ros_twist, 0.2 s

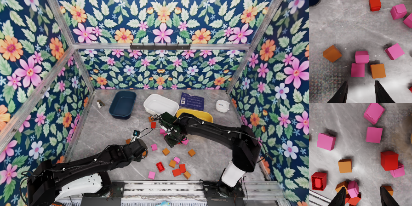R 221 -55 107, 14 5 -99, 59 -81 4, 53. L 181 151 87, 57 -13 -81, -24 -97 -1, 45. Camera -152 50 875, 65 0 -76, 0 -100 0

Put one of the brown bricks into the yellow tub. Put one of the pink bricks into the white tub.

right_twist: {linear: {x: -0.033, y: 0.052, z: -0.022}, angular: {x: -0.13, y: 0.24, z: 0.12}}
right_gripper: {position: 0.052}
left_twist: {linear: {x: 0.008, y: -0.002, z: -0.021}, angular: {x: -0.01, y: 0.00, z: 0.00}}
left_gripper: {position: 0.044}
